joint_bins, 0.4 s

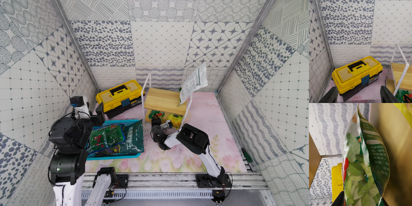R joints 55 129 61 61 51 96, 400 39 81, 99 7 -11, -11 -1 -99, 35. L joints 4 38 74 -40 4 1, 224 312 450, 100 0 -8, 0 -100 1, 60. Camera -114 62 878, 63 -2 -77, -1 -100 2

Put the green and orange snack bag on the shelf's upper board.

128 126 128 131 128 124 0 128 128 128 128 128 128 167
